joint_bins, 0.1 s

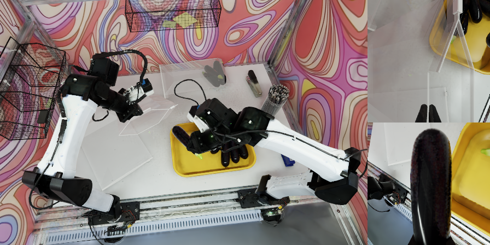R joints 55 73 79 -62 -13 41, 146 -26 250, 11 57 -81, 34 -79 -51, 24. L joints -18 89 104 -84 22 44, 288 148 281, 19 -45 -87, -91 -41 1, 1. Camera -114 14 865, 50 -3 -86, -10 -99 -3

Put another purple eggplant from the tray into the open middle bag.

132 138 146 121 129 144 34 128 128 128 128 128 128 0
